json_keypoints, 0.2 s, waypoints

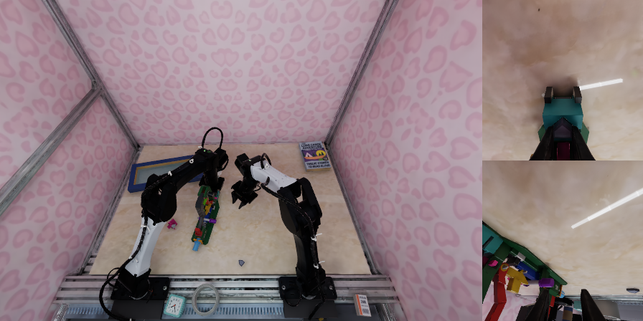R 308 -50 82, -20 38 -90, -64 -75 -17, 32. L 388 67 45, -7 1 -100, -22 -98 0, 19. Camera -114 -80 884, 64 1 -77, 0 -100 -2
{"right": {"points": [332.7, -95.5, 190.9, 324.7, -31.0, 86.8, 291.8, -69.7, 78.1]}, "left": {"points": [396.2, 64.9, 165.1, 383.4, 47.5, 45.5, 392.1, 85.6, 45.4]}}

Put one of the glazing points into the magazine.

{"right": {"points": [332.7, -95.5, 190.9, 324.9, -30.7, 86.9, 291.5, -70.1, 78.1]}, "left": {"points": [396.2, 64.7, 169.0, 386.0, 56.2, 49.3, 390.4, 75.7, 49.2]}}
